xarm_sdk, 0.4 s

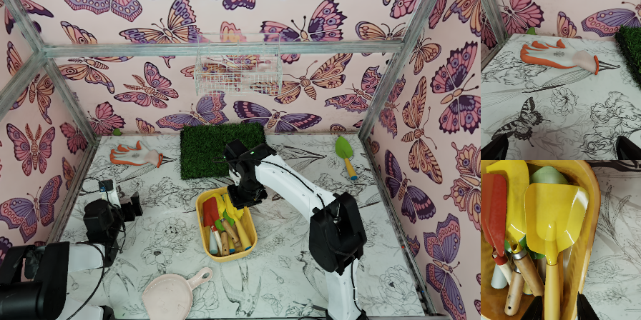R 330 -54 125, 5 14 -99, 34 -93 -12, 28. L 386 334 95, 93 9 -36, 10 -99 3, 90. Camera -107 -40 888, 63 -1 -78, -2 -100 0
right.set_servo_cartesian([329.6, -54.0, 125.2, -173.3, -5.6, 19.4])
right.set_gripper_position(268)
left.set_servo_cartesian([385.8, 334.2, 94.7, 175.1, -69.0, 10.5])
left.set_gripper_position(850)

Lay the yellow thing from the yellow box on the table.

right.set_servo_cartesian([324.7, -52.9, 123.3, -173.3, -4.6, 19.9])
right.set_gripper_position(267)
left.set_servo_cartesian([385.8, 334.1, 94.8, 175.1, -69.0, 10.5])
